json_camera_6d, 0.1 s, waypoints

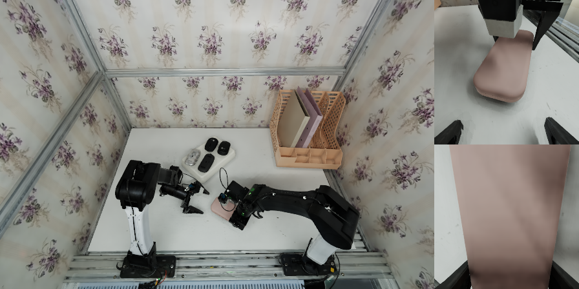R 95 315 864, -14 57 81, 52 -65 55, 75. L -61 263 905, 89 43 17, -24 74 -63, 89. Camera 895, 0 -64 -77
{"right": {"position": [0.095, 0.315, 0.864], "rotation": [-0.845, -0.493, 0.206, 0.517, -0.655, 0.552], "gripper": 0.075}, "left": {"position": [-0.061, 0.263, 0.905], "rotation": [0.398, -0.515, -0.759, -0.237, 0.742, -0.627], "gripper": 0.089}}

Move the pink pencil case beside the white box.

{"right": {"position": [0.090, 0.321, 0.871], "rotation": [-0.856, -0.483, 0.181, 0.494, -0.667, 0.558], "gripper": 0.057}, "left": {"position": [-0.062, 0.261, 0.906], "rotation": [0.405, -0.514, -0.756, -0.236, 0.740, -0.630], "gripper": 0.090}}
